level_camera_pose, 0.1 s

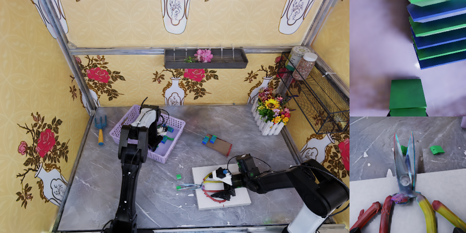R 168 869 362, -87 50 3, 3 1 100, 84. L -124 886 573, -4 98 -19, 79 -8 -60, 22. Camera 910, 0 74 67, 100 0 0
R542717341413550503503501600084 L469722393496598481579492440022

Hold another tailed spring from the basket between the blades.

R542717341413549503503501600085 L469722393496598481580492440017
